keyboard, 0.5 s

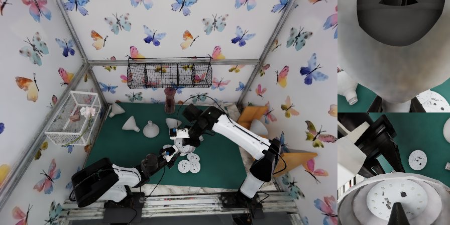R 85 657 365, -38 92 -5, -6 3 100, 0. L 55 716 360, 79 8 61, 59 20 -78, 33. Camera 885, 0 75 66, 100 -1 0

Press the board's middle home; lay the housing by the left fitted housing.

R> f2 L> d2 r14 i2 l3 x33
